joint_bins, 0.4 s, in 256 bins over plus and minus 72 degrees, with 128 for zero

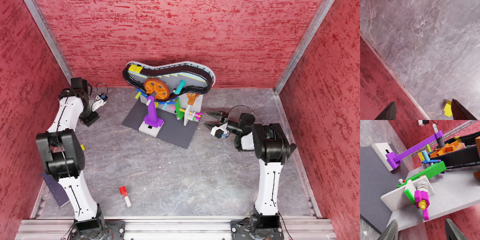R joints 2 132 59 73 -66 -62, 465 -140 108, 38 92 -1, 42 -16 89, 55. L joints 11 115 99 -54 -10 52, 454 417 129, 30 22 -93, -59 -72 -36, 64. Camera -132 21 962, 57 -3 -82, -1 -100 3

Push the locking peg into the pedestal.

128 128 128 128 128 128 151 132 139 140 104 124 141 182
